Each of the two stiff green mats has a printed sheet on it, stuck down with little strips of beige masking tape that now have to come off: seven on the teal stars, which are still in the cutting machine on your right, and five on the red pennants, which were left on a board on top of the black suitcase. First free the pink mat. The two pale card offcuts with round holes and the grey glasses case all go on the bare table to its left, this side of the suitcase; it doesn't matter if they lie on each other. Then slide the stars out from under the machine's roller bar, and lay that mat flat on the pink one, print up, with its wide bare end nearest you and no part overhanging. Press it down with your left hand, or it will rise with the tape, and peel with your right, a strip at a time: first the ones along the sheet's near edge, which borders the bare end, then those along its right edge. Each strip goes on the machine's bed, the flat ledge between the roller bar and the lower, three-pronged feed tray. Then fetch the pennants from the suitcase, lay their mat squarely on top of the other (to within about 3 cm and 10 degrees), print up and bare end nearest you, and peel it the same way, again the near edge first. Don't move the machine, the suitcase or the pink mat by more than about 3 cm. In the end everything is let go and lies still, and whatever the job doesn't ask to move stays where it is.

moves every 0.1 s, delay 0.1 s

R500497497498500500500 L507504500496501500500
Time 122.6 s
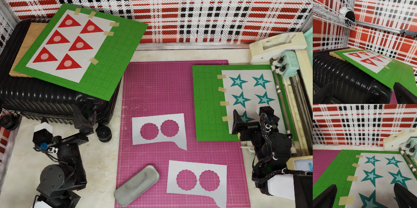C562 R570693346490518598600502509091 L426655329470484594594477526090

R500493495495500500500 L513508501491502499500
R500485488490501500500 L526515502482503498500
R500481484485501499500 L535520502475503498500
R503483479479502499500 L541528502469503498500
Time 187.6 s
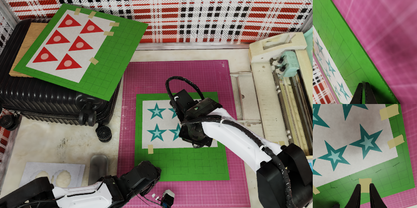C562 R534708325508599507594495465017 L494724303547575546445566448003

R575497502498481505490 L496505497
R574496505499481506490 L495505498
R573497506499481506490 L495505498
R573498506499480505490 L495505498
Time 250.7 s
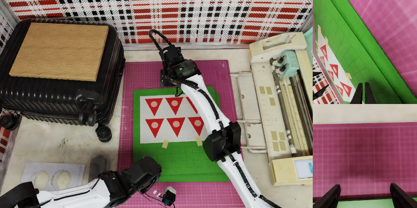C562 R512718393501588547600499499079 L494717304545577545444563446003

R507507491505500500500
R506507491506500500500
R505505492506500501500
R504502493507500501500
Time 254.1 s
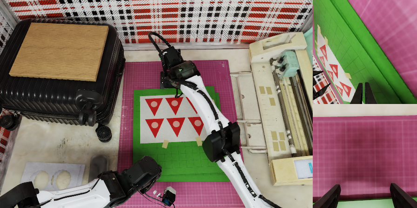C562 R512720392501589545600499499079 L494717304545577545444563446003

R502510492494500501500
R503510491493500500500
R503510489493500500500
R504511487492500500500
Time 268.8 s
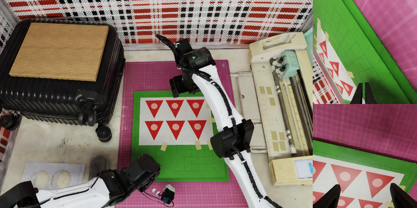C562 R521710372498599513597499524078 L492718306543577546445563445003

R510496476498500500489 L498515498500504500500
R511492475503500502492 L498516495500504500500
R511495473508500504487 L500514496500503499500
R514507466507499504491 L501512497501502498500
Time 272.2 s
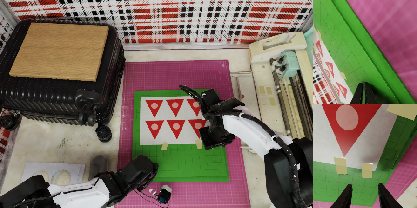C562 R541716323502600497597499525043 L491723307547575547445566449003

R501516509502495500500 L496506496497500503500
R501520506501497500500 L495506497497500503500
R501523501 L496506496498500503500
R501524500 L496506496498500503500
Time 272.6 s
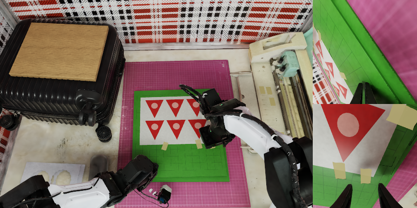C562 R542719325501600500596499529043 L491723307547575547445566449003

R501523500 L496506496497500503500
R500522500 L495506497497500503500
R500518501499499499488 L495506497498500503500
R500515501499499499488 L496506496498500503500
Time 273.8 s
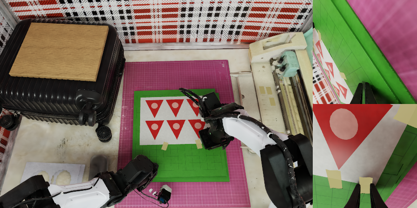C562 R541722325500600501596499529018 L491723307547575547445566449003

R501516497497500498490 L496505496498500502500
R502516496497500498490 L496506496497500503500
R502516496497500498490 L496506496497500503500
R502516496497500498490 L496506496497500503500
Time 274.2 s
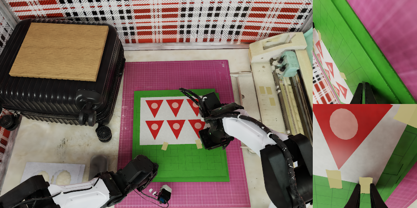C562 R541722325500600501596499529018 L491723307547575547445566449003

R502516496497500498490 L496506496498500503500
R502516496497500498490 L496506496497500503500
R501512497502500500490 L496506496497500503500
R501507498506500501490 L495506497497500503500
R500499500511500502490 L496506496497500503500
R499490503514500503490 L496506496498500503500
R505465504508501501490 L496506496498500503500
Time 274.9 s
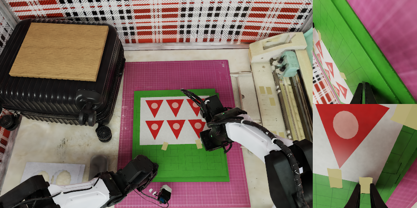C562 R542722325497600509596500529018 L491723307547575547445566449003

R512441506503502500490 L496506496497500503500
R538445515499506499490 L495506497498500503500
R565461519497510498490 L495506497498500503500
R585486512492512497490 L496505497498500502500
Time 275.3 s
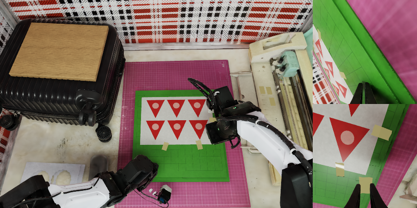C562 R551707332497599515598500522017 L491723307547575547445566449003

R587499507489510498490 L496505497498500502500
R582502511490508499490 L496506496498500503500
R579501516492507500490 L496505496498500503500
R574500516493506500490 L496506496498500503500
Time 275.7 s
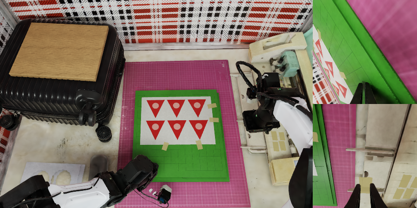C562 R582708336501600505600498504017 L491723307547575547445566449003

R569501516493506500490 L495505497498500502500
R546509509494503500490 L495505497498500502500
R527517503495501501490 L495505497498500502500
R509518497495498501490 L496505496498500503500
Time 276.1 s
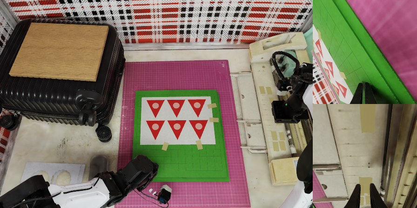C562 R601710341502600502600498496017 L491723307547575547445566449003

R501515499497498500490 L496506496498500503500
R499510501499498500514 L496506496498500503500
R499507501499499500510 L496505497498500502500
R499505501499499500507 L495505497498500502500
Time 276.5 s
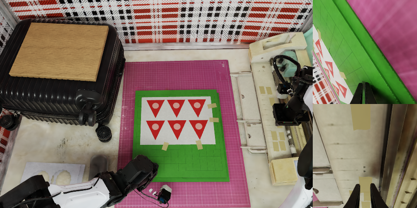C562 R602713340501600499600499497023 L491723307547575547445566449003

R499504501 L495505497498500503500
R499504501 L496506496498500503500
R499504501 L496505496498500503500
R499503501 L496505497498500502500
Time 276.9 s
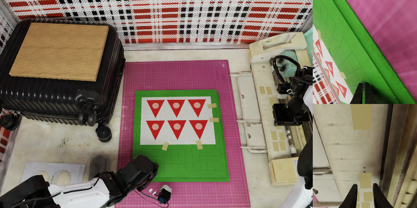C562 R602714340501600499600499497027 L491723307547575547445566449003

R499491501 L495505497498500502500
R500478502 L496505497498500502500
R495466501501499499500 L496505496498500503500
R490458498 L496505496498500503500
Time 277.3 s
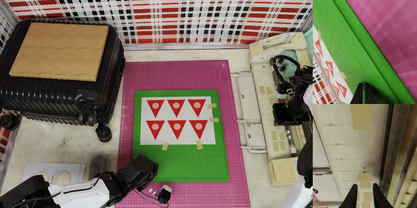C562 R602711341501600499600499497027 L491723307547575547445566449003

R462469489500496500505 L496506496498500503500
R438478483500494500505 L496505497498500502500
R419488479500493499508 L496505498498500502500
R415496478500494499505 L495505497498500502500
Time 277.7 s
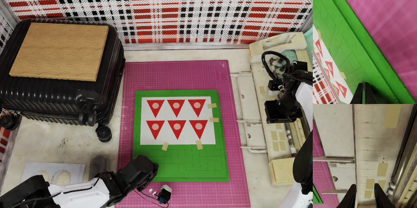C562 R589707339501600498600499505032 L491723307547575547445566449003

R419500482502496499507 L496505496498500503500
R423500485503498500505 L496505496498500503500
R424503488505499500505 L496506496498500503500
R423507489505499500500 L496505497498500502500
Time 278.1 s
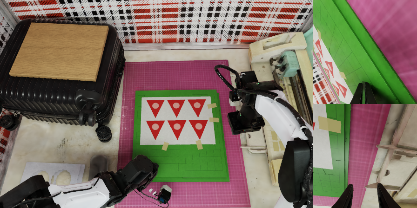C562 R557710331502600495598499520041 L491723307547575547445566449003

R429512489505500500500 L496505498498500502500
R436516491504501501500 L496505497498500502500
R454517494503503500500 L496505496498500503500
R469516496501504500500 L496505496498500503500
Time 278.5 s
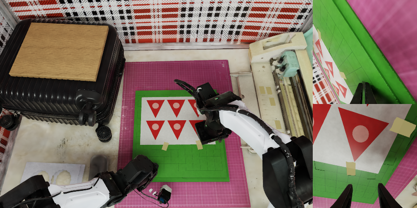C562 R534714326502600498596499527042 L491723307547575547445566449003

R485509499501505500500 L496506496498500503500
R494503501501505500500 L495505497498500502500
R499500502501504500500 L496505498498500502500
R500499501501503500500 L495505497498500502500
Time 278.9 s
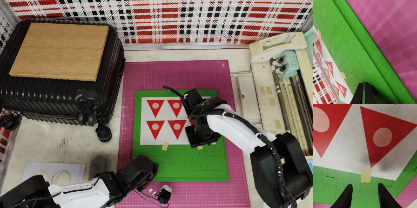C562 R530716325502600498597499525042 L491723307547575547445566449003

L496505496498500503500
L496506496498500503500
L496505496498500503500
L496505497498500502500
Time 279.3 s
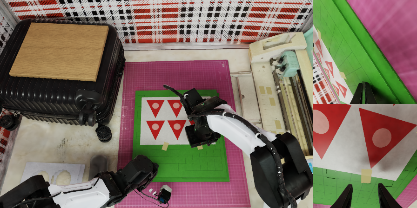C562 R530716326501600499597499524042 L491723307547575547445566449003

R502506498500502499500 L495505497498500502500
R503514496499503499500 L496505497498500502500
R503517496 L496506496498500503500
R503517497 L496506496498500503500
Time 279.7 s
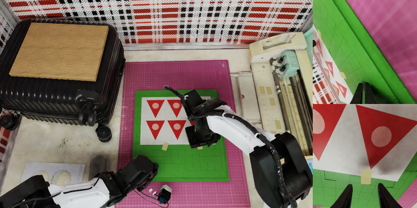C562 R530718325502600498598499521042 L491723307547575547445566449003

R501515499 L495505497498500503500
R501514500 L495505497498500503500
R501514500 L495505497498500502500
R501515500 L496505497498500502500
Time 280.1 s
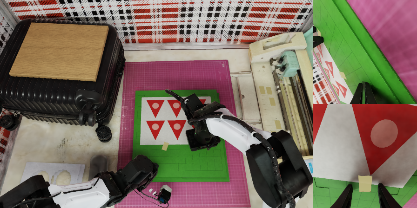C562 R531722324502600498598499520042 L491723307547575547445566449003

R501515499500500500489 L496505497498500502500
R502515498500500500489 L496506496498500503500
R503516498500500499485 L496505496498500502500
R504515498500500499491 L497504497
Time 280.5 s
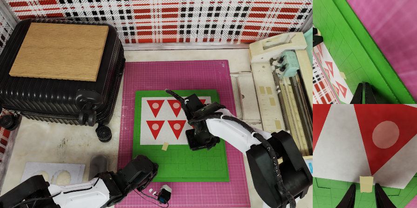C562 R530722324501600498598500520030 L491723307547575547445566449003

R504516497499500498486 L496505497
R503516496498500498491 L497504497
R504517495498500498489 L496505497
R504517495498500498491 L496505497
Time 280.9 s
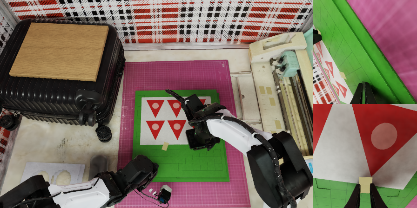C562 R530722324501600500598499520017 L491723307547575547445566449003

R504517495498500498492 L496505497
R503517495497499498492 L497505497
R504517495497499498490 L497505497
R504517495497499498490 L496505497498500502500
R503517495497499498490 L496505497
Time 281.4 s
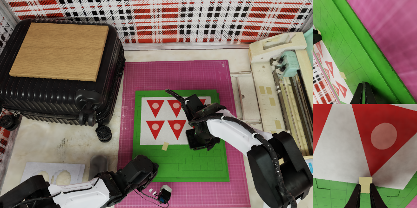C562 R530722324501600500598499520017 L491723307547575547445566449003

R503517495497499498490 L497505497
R503517495497499498490 L497505496
R504517495497499498490 L497504496
R503512496502499499490 L496505497498500502500
R502508497506499500490 L496505497
R501501499511499501490 L496504497
R501494503515500501490 L497505497
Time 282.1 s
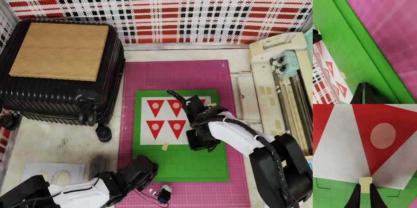C562 R530722324498600506598500520017 L491723307547575547445566449003

R503471504510500500490 L496505497
R505447504504500499490 L497504497
R529445511500503499490 L497505497
R552452516499505500490 L497505497
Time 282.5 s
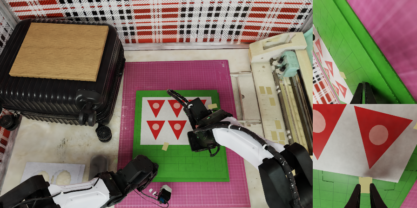C562 R531716325498599512598499519017 L491723307547575547445566449003

R578474513495507499490 L497504497
R585490508492505498490 L496505497
R579494510492502499490 L496505497
R574494514494500501490 L496505497
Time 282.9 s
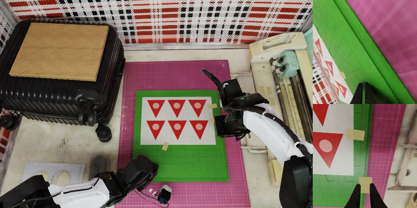C562 R556708331502600509600498505017 L491723307547575547445566449003

R573497517494500501490 L497505497
R574499516494500501490 L497505497
R566501514494499502490 L497505497
R560501512494499502490 L497505497
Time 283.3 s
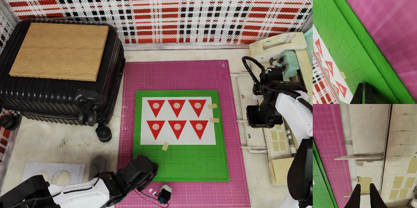C562 R582708338503600503600497496017 L491723307547575547445566449003

R537508506495497502490 L497505497
R519514502496496502490 L497505497
R503515497497495502490 L497504497
R498513499499496502490 L497505497
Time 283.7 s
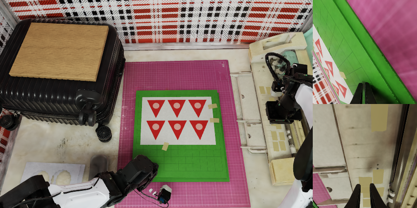C562 R596711341503600499600497494017 L491723307547575547445566449003

R498509499500497502514 L497505497
R498506500500497502510 L497505497
R497503501500497502507 L497504497
R497503501500497502500 L496505497
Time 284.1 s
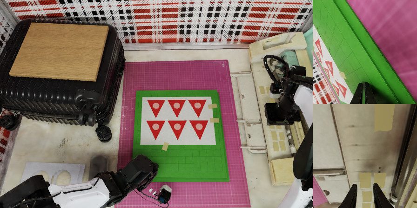C562 R596713341503600499600497496027 L491723307547575547445566449003

R497503500 L496505497
R497503500 L496505497
R497503500 L497505497
R497492500 L497505496
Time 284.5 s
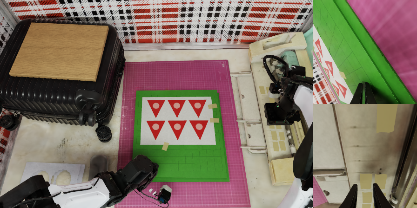C562 R596714341502600499600498497027 L491723307547575547445566449003

R498481499 L497504497
R495468499 L496505497
R493457499500501500500 L496504497
R468466494501504500505 L497505497
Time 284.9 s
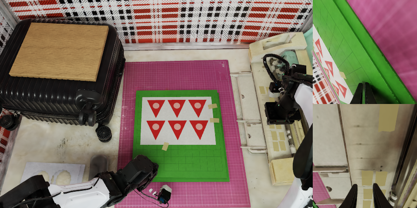C562 R595710341501600498600499498027 L491723307547575547445566449003

R443478487500507500505 L497505497
R422489481500509500509 L497505497
R418495480500512500506 L497505497
R422498483502516499508 L497505497
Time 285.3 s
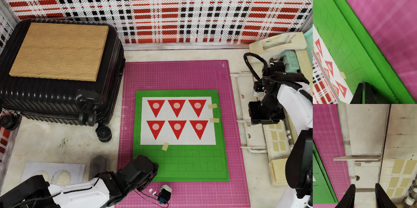C562 R576707338501600496600499499035 L491723307547575547445566449003

R425499488504518499505 L497505497
R425499491505519499500 L497504497
R424499492505519500500 L497504497
R424502492505519500500 L496505497
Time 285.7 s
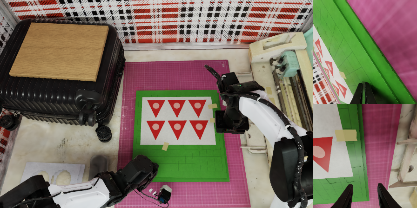C562 R546710331502600495600498491041 L491723307547575547445566449003

R424506492504519500500 L496505497
R423509494503519500500 L497505497
R422508496503519500500 L497505497
R428505498504519501500 L497504497
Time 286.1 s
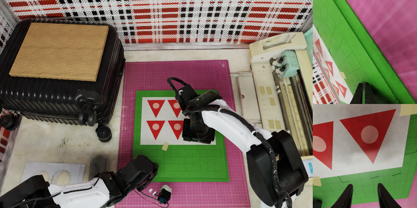C562 R520715325502600495598497481041 L491723307547575547445566449003

R434503497504518501500 L497504497
R452501498503516500500 L496505497
R466499500502513500500 L497504497
R485497502501510499500 L497505497
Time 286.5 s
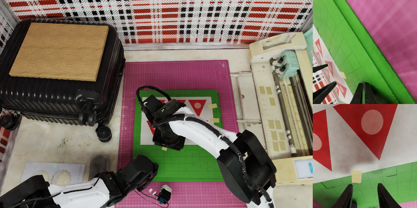C562 R502717323500600498596499473041 L491723307547575547445566449003

R497495502501508498500 L497505497
R502494502501506498500 L496505497
R503494502501504498500 L496505497
R503494502501503498500 L497505497
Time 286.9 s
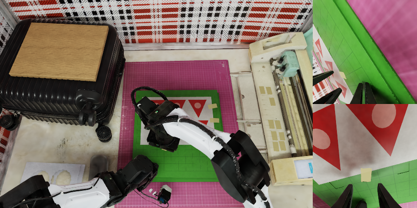C562 R499718323500600498595499467041 L491723307547575547445566449003

R503494503501503498500 L497505497
R502495502 L497505497
R502497502 L497505497
R503499501 L497505497
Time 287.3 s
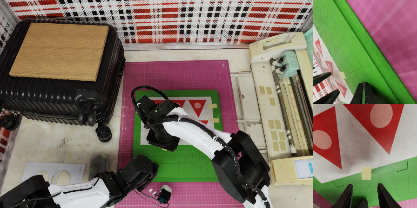C562 R499716323500600498594499465041 L491723307547575547445566449003

R503500501 L497505497
R501500501 L497505497
L497505497
L496505497
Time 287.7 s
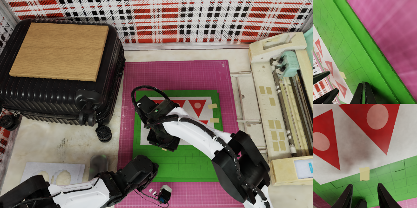C562 R499716323502600498594498465041 L491723307547575547445566449003

L496505497
R500507501 L497505497
R499514500499502500500 L497504497
R500518500 L497505497
R500521498 L497505497
R501521497 L496505497
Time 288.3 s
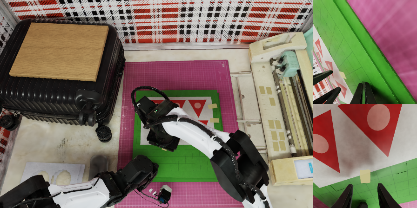C562 R499719323502600498593497464041 L491723307547575547445566449003

R501520498 L497505497
R500519499 L497505497
R500520499 L497504497
R500516499500500501490 L496505497
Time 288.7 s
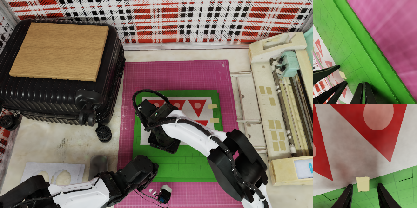C562 R500722323503600498593497463041 L491723307547575547445566449003

R500517498500500501490 L496505497
R502517498500500500486 L497505497
R504517496499501499491 L497505496
R506518496498501498487 L497504497
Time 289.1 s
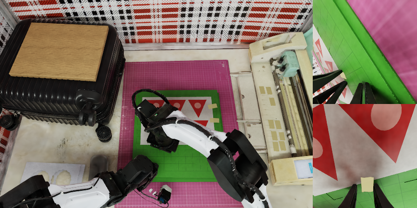C562 R498722323500600499593500464026 L491723307547575547445566449003

R506518495498501498491 L496505497
R506518495498500498488 L496505497498500502500
R504519496498500499492 L497505497
R504519496498500499493 L497504497
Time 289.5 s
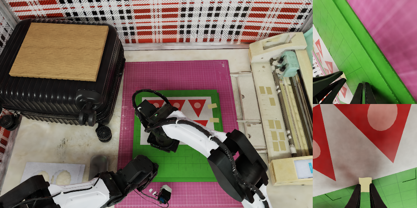C562 R499722323501600499593499463017 L491723307547575547445566449003

R504519496498500499493 L497504497
R504519496498500499493 L497504497
R504519496 L497504497
R504519496 L497504497
R504519496 L497505497
R504519496 L497504497
R504519496 L497504497
R503513497503500498490 L497504497
R502508498507500496490 L497504497
R502498500512501494490 L497504497
R502487503515501493490 L497504497
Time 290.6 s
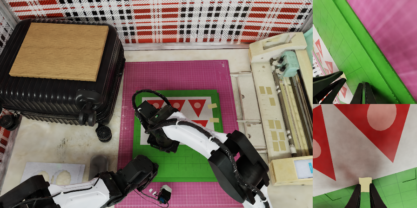C562 R499722323502600503593499463016 L491723307547575547445566449003

R510464504510500495490 L497504497
R517440506504500499490 L497504497
R544442513501497502490 L497505497
R567455521500494503490 L497504497
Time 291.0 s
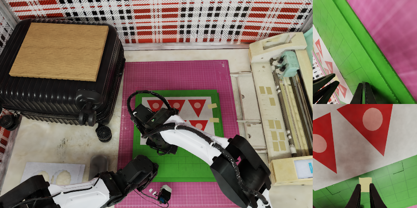C562 R501715324507599510593497464016 L491723307547575547445566449003

R588478519497491501490 L497504497
R590496515494487500490 L497504497
R583502514494484501490 L497504497
R577500516496482503490 L497504497
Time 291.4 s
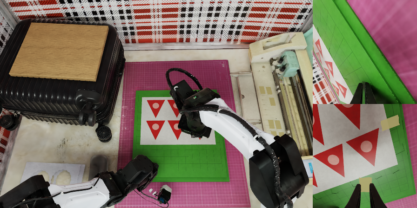C562 R533708333509599506593494465016 L491723307547575547445566449003

R575496519498481505490 L497504497
R575494521499481506490 L497504497
R575495521499480506490 L497504497
R575495522499480505490 L497505497
